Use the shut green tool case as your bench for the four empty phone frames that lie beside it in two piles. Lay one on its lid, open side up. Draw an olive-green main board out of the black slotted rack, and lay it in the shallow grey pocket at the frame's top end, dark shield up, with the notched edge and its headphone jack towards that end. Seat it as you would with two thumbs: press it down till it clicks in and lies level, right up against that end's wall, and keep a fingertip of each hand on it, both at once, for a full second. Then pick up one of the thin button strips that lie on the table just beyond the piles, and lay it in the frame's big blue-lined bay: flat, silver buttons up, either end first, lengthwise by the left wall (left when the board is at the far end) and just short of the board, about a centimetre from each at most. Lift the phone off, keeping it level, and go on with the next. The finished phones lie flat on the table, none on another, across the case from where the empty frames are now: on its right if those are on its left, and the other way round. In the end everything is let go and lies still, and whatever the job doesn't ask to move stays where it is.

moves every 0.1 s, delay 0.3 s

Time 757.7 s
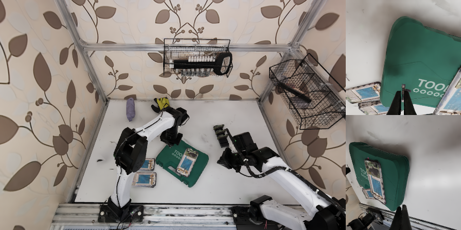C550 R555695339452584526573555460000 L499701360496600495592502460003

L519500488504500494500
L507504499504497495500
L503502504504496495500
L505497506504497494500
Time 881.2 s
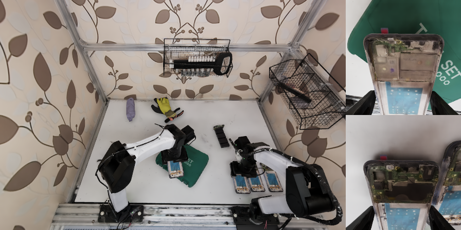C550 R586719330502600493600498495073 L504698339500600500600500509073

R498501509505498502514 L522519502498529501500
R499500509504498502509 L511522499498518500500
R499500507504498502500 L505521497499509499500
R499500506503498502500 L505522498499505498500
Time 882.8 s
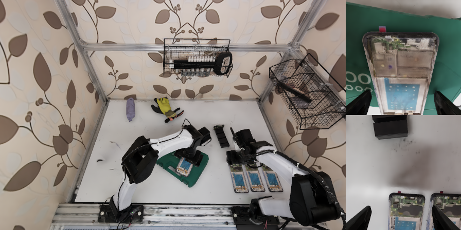C550 R583711351499596529600500504082 L519705343499600499589500454085

R486480576540496504500 L452474542488501471500
R486476577541496504500 L456479540487503469500
R486471578542496505500 L462481536487506467500
R485468577543495505500 L466482535487508466500
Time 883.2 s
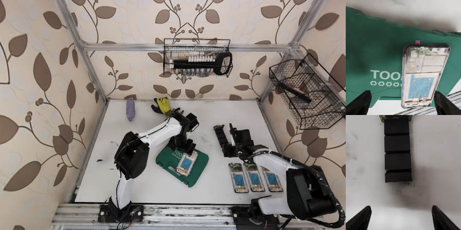C550 R580711368495584555600500509082 L509698354513599490590484459085

R486480566542496506500 L483486522491508474500
R489493554540497506500 L496489505494507482500
R492489536532497506500 L508488490496507489500
R494475526525498505500 L513486489498505492500
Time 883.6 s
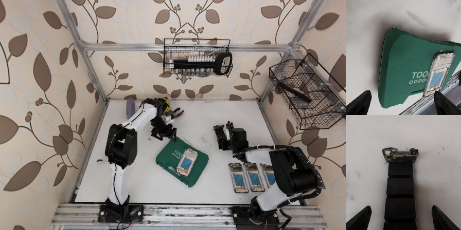C550 R576713386491564576599499513082 L492695370540590479582456465085

R496464519520498504500 L509488494499503494500
R497470514514499503500 L505489497500501496500
R498478510510499502500 L503490499500500497500
R498483508508499502500 L502493500
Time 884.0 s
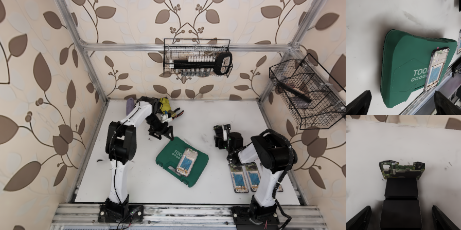C550 R575718395488547587599499514082 L491695370546585473576447463085

R498486506507499502500 L501495500
R498490505505499502500 L500497500
R499494503 L500497500
L500498500
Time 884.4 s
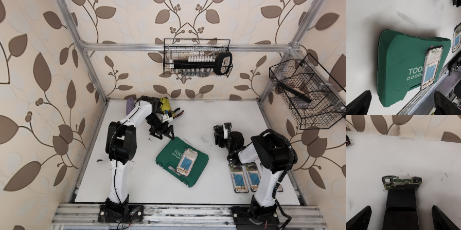C550 R574713397488540591599499514082 L492693370549583472574444463085

L499498500
L499498500
L500498500
L500498500
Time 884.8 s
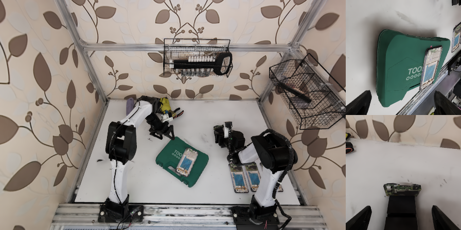C550 R574711398486537592599500515082 L492693369549583472574444463085

L499498500
hold
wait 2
L500502500
L500502500
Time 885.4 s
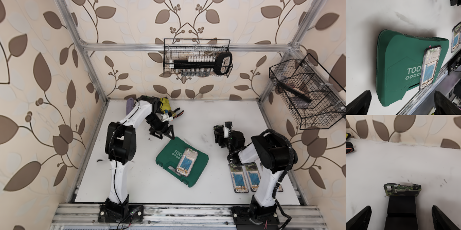C550 R574711398486537592599500515082 L492692370549583473574444462085

R498506509 L499502500
R497511517 L499502500
R497512521
R497510519
R498504515
R499502513
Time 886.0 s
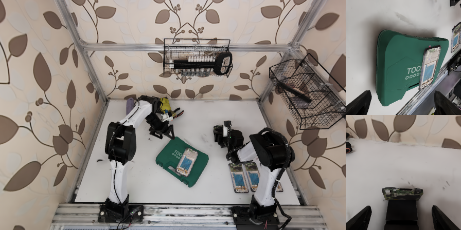C550 R573713401486537592599500515082 L492692370549583473574444463085

R500503506
R500505502
R500507499497500499495
R500506499497500499495
